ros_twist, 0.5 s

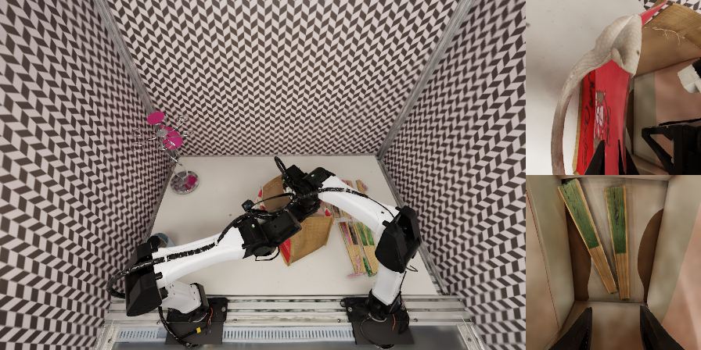R 284 -57 143, 8 7 -99, 50 -87 -2, 43. L 233 50 193, 69 -10 -71, 42 -75 52, 12. Camera -114 70 872, 64 1 -77, 0 -100 -1

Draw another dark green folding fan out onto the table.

right_twist: {linear: {x: 0.015, y: -0.004, z: -0.113}, angular: {x: -0.03, y: 0.00, z: 0.12}}
right_gripper: {position: 0.044}
left_twist: {linear: {x: 0.002, y: -0.001, z: 0.001}, angular: {x: -0.01, y: 0.00, z: 0.01}}
left_gripper: {position: 0.000}
